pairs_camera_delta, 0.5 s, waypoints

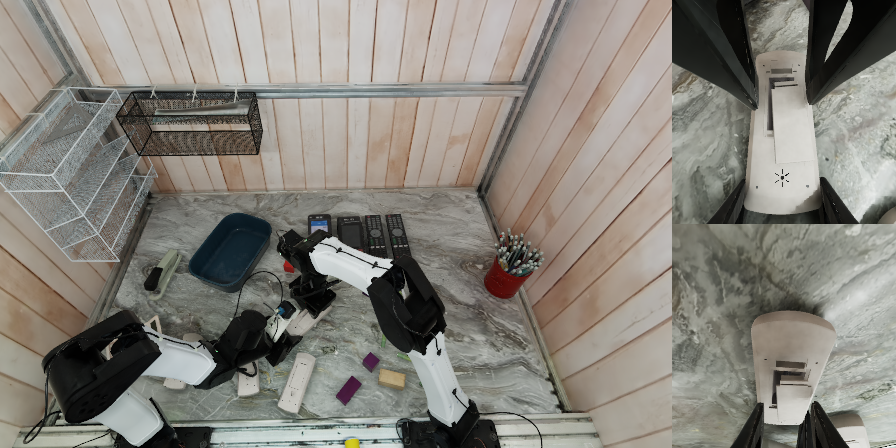R -66 219 919, -11 71 69, 75 52 -41, 34. L -112 273 915, 59 -3 81, 68 56 -47, 48. Camera 891, -1 -64 -77

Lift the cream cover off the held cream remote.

R: position x=+3 y=+12 z=+7 rotation rx=-1.8 ry=+1.4 rz=-1.1 grip=+1 | L: position x=-1 y=+1 z=+1 rotation rx=-0.3 ry=-0.5 rz=+0.3 grip=-13
